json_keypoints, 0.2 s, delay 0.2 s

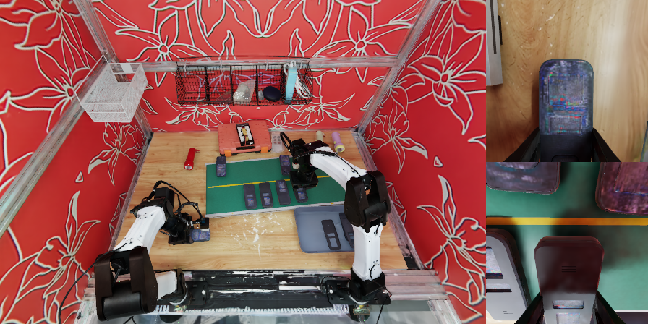R 375 -161 58, -2 -1 -100, 10 -99 0, 47. L 184 278 46, 2 -31 -95, -100 -8 1, 47. Camera -99 63 864, 61 2 -79, 0 -100 -2
{"right": {"points": [377.4, -160.2, 178.2, 371.5, -127.5, 58.1, 378.2, -194.4, 58.4]}, "left": {"points": [182.2, 315.9, 160.5, 150.7, 275.6, 46.9, 217.4, 281.2, 46.1]}}

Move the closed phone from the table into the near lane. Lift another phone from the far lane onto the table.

{"right": {"points": [377.6, -160.1, 178.2, 374.1, -149.1, 58.1, 376.5, -172.4, 58.2]}, "left": {"points": [176.6, 317.7, 146.0, 165.0, 276.0, 33.5, 187.5, 276.2, 33.3]}}
